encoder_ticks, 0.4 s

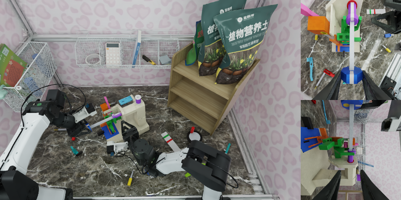R joints 62 101 43 58 31 -90, 296 69 194, 86 52 -1, 1 1 100, 44. L joints 1 81 78 -72 25 56, 285 234 204, 24 -43 -87, -86 -51 2, 44. Camera -122 -55 879, 64 0 -77, -1 -100 -1
2757,3197,2532,2712,2401,1023,44,2055,2967,2934,1232,2338,2689,44

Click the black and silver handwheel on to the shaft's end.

2757,3197,2532,2712,2401,1023,44,2019,2984,2942,1262,2327,2651,0
